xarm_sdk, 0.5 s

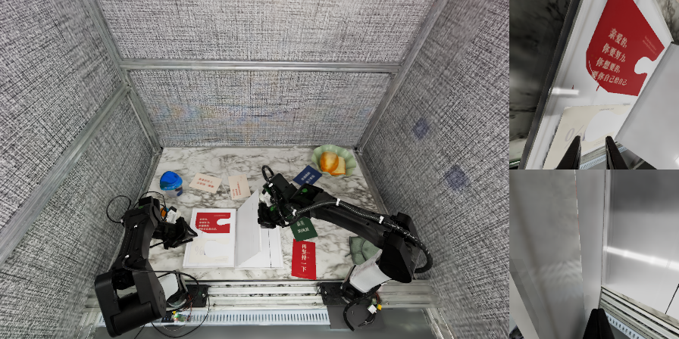R 192 26 162, -4 60 -80, 1 -80 -60, 0. L 176 268 99, 16 -55 -82, 40 -72 57, 22. Camera -141 52 868, 64 -2 -77, -2 -100 2
right.set_servo_cartesian([191.5, 26.3, 162.2, -143.4, 1.6, 2.1])
right.set_gripper_position(0)
left.set_servo_cartesian([176.4, 268.4, 98.9, 145.2, 6.1, 24.8])
left.set_gripper_position(202)

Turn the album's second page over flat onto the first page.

right.set_servo_cartesian([195.7, 27.3, 173.5, -140.4, 0.1, 1.1])
left.set_servo_cartesian([234.1, 221.7, 176.3, 131.4, 0.2, 23.8])
left.set_gripper_position(425)
